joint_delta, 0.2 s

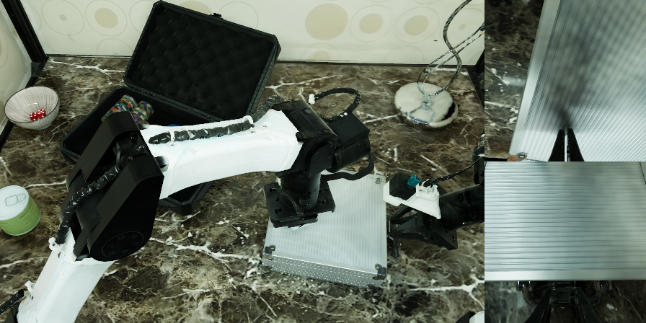R joints -15 91 45 -49 -39 -98, 241 -262 55, 11 63 -77, 98 -17 0, 25. L joints -61 127 109 -68 0 -70, 231 -79 78, 3 -6 -100, 20 -98 6, 4. Camera -130 0 719, 61 3 -79, 4 -100 0

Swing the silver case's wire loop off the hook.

R464528513470491446499 L500532483533500502499
